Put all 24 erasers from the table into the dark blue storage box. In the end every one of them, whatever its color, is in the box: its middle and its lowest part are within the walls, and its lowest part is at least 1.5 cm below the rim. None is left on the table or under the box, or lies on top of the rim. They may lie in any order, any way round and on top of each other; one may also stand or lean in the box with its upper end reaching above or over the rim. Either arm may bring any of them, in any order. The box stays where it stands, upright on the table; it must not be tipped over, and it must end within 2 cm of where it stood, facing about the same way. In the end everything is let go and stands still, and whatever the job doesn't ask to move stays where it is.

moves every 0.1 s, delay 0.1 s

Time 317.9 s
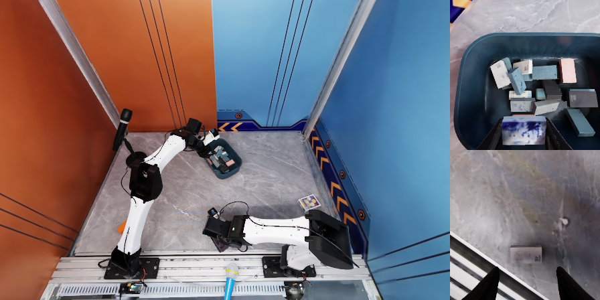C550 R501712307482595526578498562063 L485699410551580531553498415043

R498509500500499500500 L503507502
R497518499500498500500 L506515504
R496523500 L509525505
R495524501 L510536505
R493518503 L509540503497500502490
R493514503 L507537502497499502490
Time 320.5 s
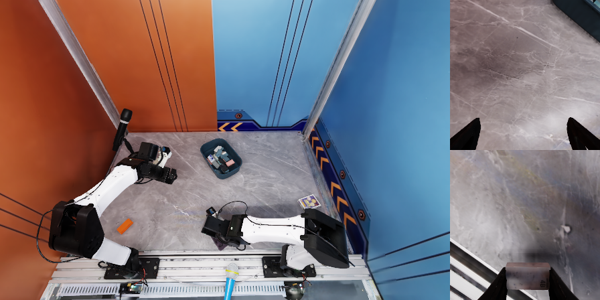C550 R499709310480594528578498562042 L434692367517588544596496471093

R506458562498500497490 L461515480501482504500
R505472568497498495490 L470513485501485503500
R502487573497496495490 L482505495502490503500
R499494575497495496490 L489499500503493502500
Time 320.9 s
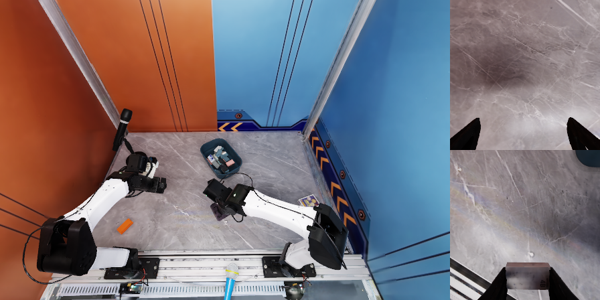C550 R500693336482593531583498555042 L423699358508590544599497488093

R497495576498495499490 L493496503503496502500
R494493579498495500490 L494496502502496502500
R493492581499495501490 L494497501502496502500
R494493582499496501490 L494497501501497502500
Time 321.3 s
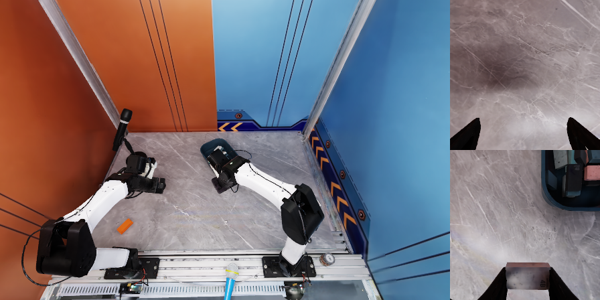C550 R500690359484594531584497554042 L423698359508589545599497489093

R496498580498496501490 L495498500501497502500
R497503579498497501490 L496499500
R498515571497497501490 L498499500
R499526561496497500490
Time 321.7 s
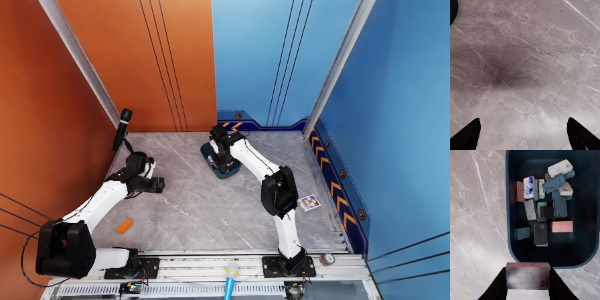C550 R498687388483592534585496553042 L421698359505589546600499492093

R500534538495497500490
R499538520495497500490
R499528505495497500490
R497517504497498502490
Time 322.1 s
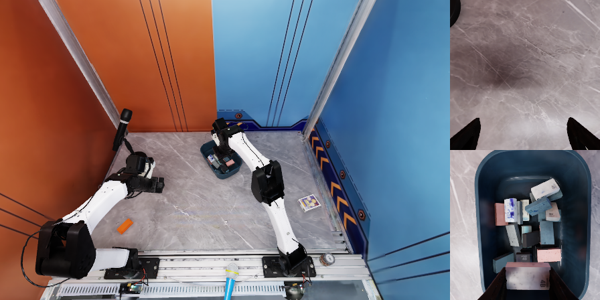C550 R499695401485594532585496552042 L421698359504589546600499492093

R497514504498498502490
R497514504498498502490
R497514504498498502490
R497514504498498502490
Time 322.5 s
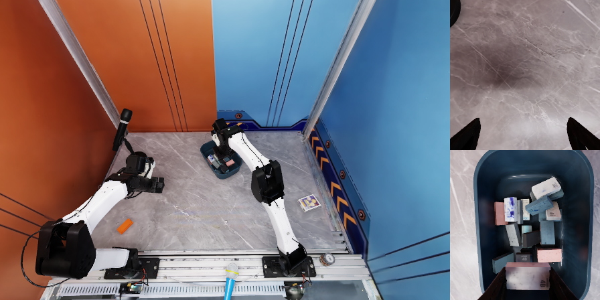C550 R499695401484594531585497553042 L421698359504589546600499492093

R496513503
R498510503
R499504502
R501499502
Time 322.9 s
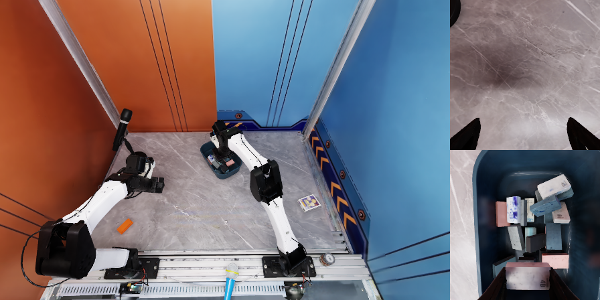C550 R498699401482594529584499555043 L421698359504589546600499492093

R501497502
R501498501
R501498500
R500498500
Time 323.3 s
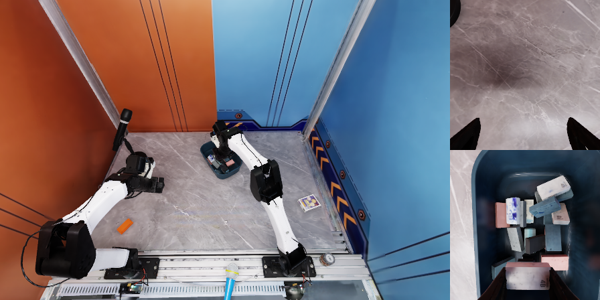C550 R498699402482594529584499555043 L421698359504589546600499492093

R500498500
R500498500
R500498500
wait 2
R498507503
R496515506
R495525509
R494535510
R495534507
R497530504
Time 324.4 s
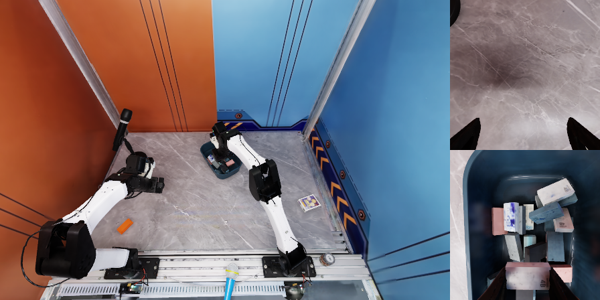C550 R497705404482594530584499555043 L421698359504589546600499492093

R498519502500500499515
R498512502501500500515
R500498499500500500512
R502487496
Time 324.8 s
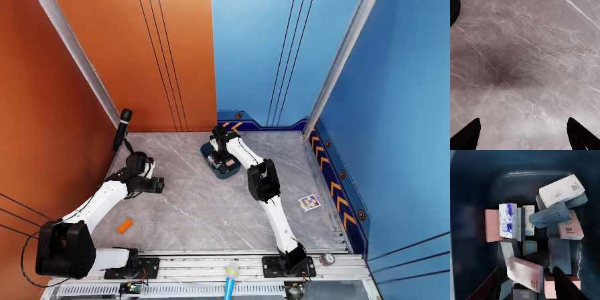C550 R496709405481593530584499555057 L421698359504589546600499492093

R511467487500503499500
R519449481501505500500
R538444468503509500517
R554442459505513502517
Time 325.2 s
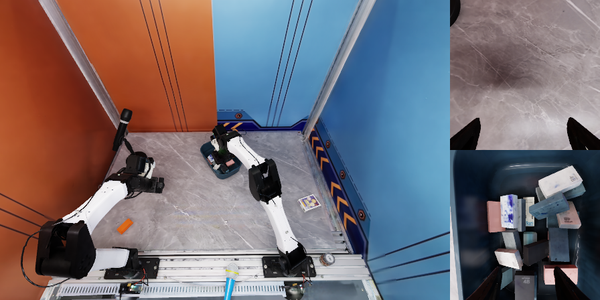C550 R499704401483594528584500554061 L421698359504589546600499492093

R566456455506516502528
R568470461508517502520
R566487464509517502511
R565497464508517502500
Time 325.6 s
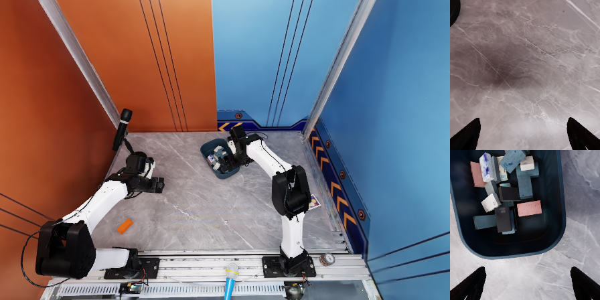C550 R520693384487594531591499541093 L421698359504589546600499492093

R564501464509517502500
R563499465510516502500
R557500469511515502500
R552502472510513501500
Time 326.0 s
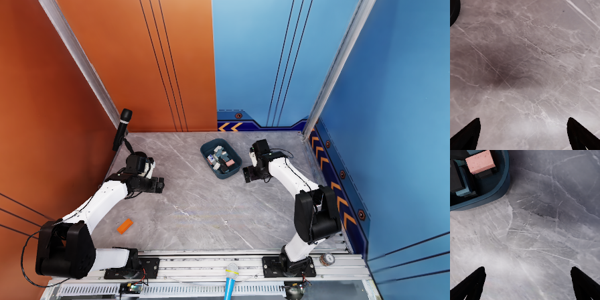C550 R542696369492593536597499524093 L421698359504589546600499492093

R538502480508510501500
R528502485507507501500
R514499494506503500500
R506498498505500500500
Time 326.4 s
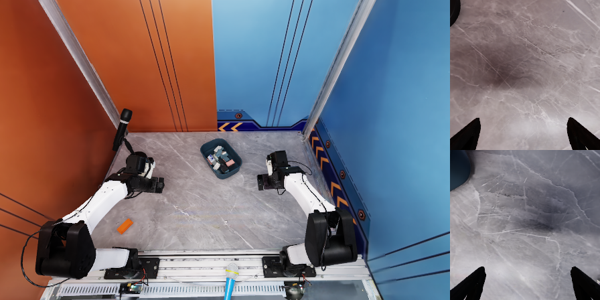C550 R556699361496591542599499511093 L421698359504589546600499492093

R501496502504499500500
R500496501503499500500
R500497500
R500497500
